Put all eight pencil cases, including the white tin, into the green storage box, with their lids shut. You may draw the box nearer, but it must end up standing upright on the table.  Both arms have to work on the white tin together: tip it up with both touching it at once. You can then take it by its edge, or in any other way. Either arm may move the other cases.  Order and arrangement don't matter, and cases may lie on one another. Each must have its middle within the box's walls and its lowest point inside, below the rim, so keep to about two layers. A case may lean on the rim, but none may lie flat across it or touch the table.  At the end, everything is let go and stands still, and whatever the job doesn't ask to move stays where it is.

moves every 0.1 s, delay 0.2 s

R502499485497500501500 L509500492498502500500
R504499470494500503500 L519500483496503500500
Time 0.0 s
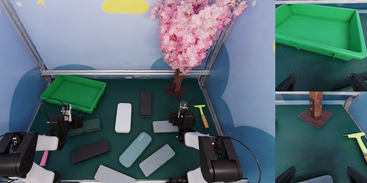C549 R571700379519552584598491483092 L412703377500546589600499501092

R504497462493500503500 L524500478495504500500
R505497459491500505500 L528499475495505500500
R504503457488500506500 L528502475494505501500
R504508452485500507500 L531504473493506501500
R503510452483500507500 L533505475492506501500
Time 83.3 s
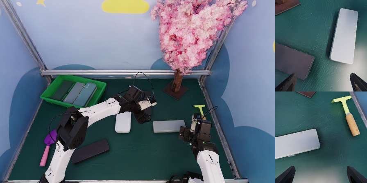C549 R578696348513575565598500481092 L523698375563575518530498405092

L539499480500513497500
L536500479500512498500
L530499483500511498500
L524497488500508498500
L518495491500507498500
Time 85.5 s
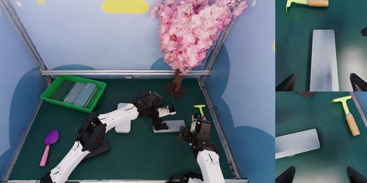C549 R578696348513575565598500481092 L548701366570571505507500400092

hold
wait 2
L506514498
L512528497500500499500
L514533497
L510540499
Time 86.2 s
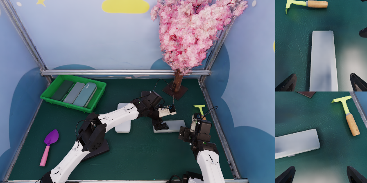C549 R578696348513575565598500481092 L549702366570571504506500400092

L504542503
L500533505
L498523506
L497513506
L498505507
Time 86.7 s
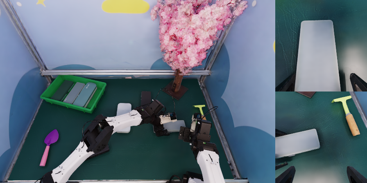C549 R578696348513575565598500481092 L552717363570572502504499400092

L498503506
L497502506
L496503505
L496504505499498501490
L495504505499498501490
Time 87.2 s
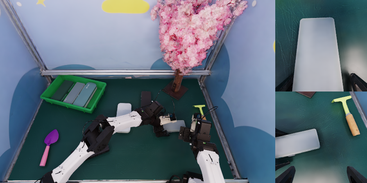C549 R578696348513575565598500481092 L553718364571570503504501400092

L496504505499498501472
L496504504499498501477
L497504503499498501488
L498504501499499501492
L491488499499499502492
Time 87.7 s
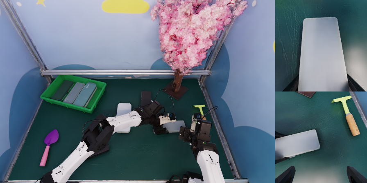C549 R578696348513575565598500481092 L552718365571570503505500400069

L484472497498500503492
L470454503499497502490
L457435509500495500490
L468437509502496498490
L475436515505495494490
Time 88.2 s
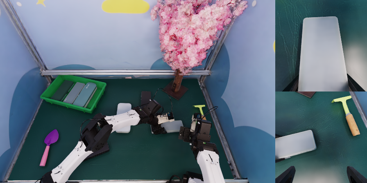C549 R578696348513575565598500481092 L546717365568573502507497400069

L478444514507494493490
L471453512506493494490
L478456513506493494490
L477453519508492493490
L475453520508492493490
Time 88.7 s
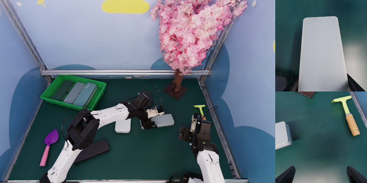C549 R578696348513575565598500481092 L531707369566574507516495401069

L467455518508491494490
L476457517508493494490
L476458517508492495490
L475460517508492495490
L467462516507491496490
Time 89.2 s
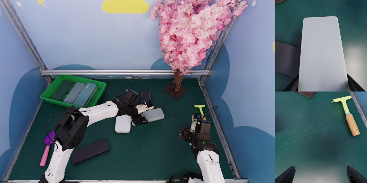C549 R578696348513575565598500481092 L518703374565574515527496404069

L474463515507493496490
L473461517508493495490
L472462516508493495490
L465464515507491496490
L475464514507493496490
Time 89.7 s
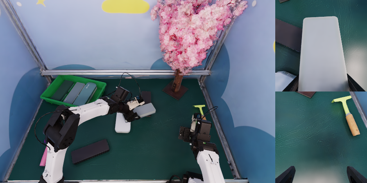C549 R578696348513575565598500481092 L505700379563574522538496407069

L475463515508493496490
L473465514508493497490
L464467515507492497490
L472467514507494497490
L472467514507494497490
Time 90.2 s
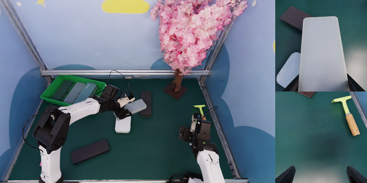C549 R578696348513575565598500481092 L492698383560574529548496412068

L471469511507494498490
L464471511506493498490
L473471510506495498490
L473471511506495498490
L472471510506495499490
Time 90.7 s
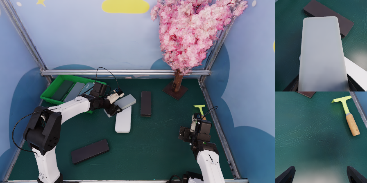C549 R578696348513575565598500481092 L477696388556574537558496419068

L465472511506493499490
L473472508506495499490
L473471509507495499490
L473470511507495499490
L466469514507494499490
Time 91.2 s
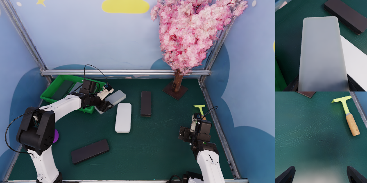C549 R578696348513575565598500481092 L463695393552574543567496426068

L472469512507495499490
L473471513507496500490
L474472514507496500490
L468472518507494500490
L473472518507495500490
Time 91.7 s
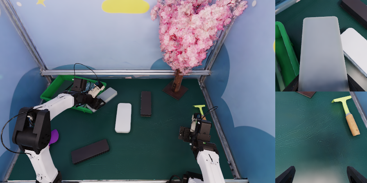C549 R578696348513575565598500481092 L450695397547575547575495434068

L473472519507495500490
L472476518506495500490
L465479519505493500490
L472482516505495501490
L473484516504495501490
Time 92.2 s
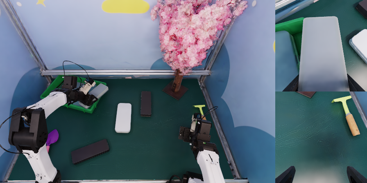C549 R578696348513575565598500481092 L436692403541574554582496443068

L472484517504495501490
L464483520504493501490
L470483516504494501490
L470483516504494501490
L470484517504493501490
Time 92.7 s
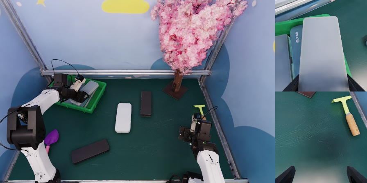C549 R578696348513575565598500481092 L422691408534574558588496453068

L464484520504492502490
L469484517504493502490
L470485516504493502490
L473486516505494502490
L472486517505494502490
